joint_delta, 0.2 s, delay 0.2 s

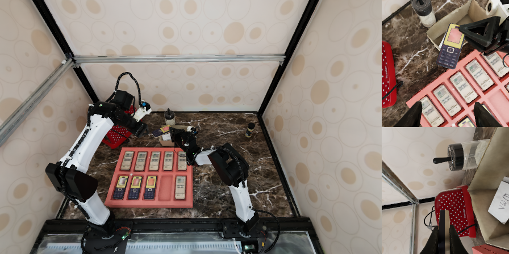R joints 38 122 65 51 2 97, 468 44 147, 81 57 -10, -15 4 -99, 14. L joints -14 101 110 -73 11 21, 382 171 260, 36 -29 -89, -62 -79 0, 64. Camera -129 -55 885, 64 -1 -77, -1 -100 0

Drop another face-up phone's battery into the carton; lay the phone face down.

R492536571407552527486 L502494507495511516501
